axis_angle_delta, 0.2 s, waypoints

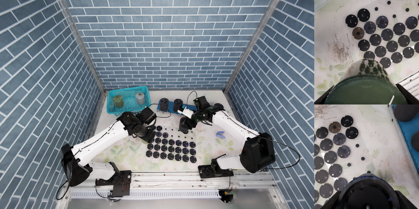R 280 -154 151, 28 46 -84, 83 -55 -3, 69. L 181 101 202, 25 -17 -95, -58 -82 0, 78. Camera -154 53 883, 63 -3 -78, -6 -100 -1

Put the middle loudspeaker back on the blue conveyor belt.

right position: 3.1 -1.4 2.2; rotation: 0.40 -0.33 0.86 7.0; gripper: 5.7
left position: 0.0 0.0 0.0; rotation: -0.68 -0.38 -0.63 0.1; gripper: 6.6
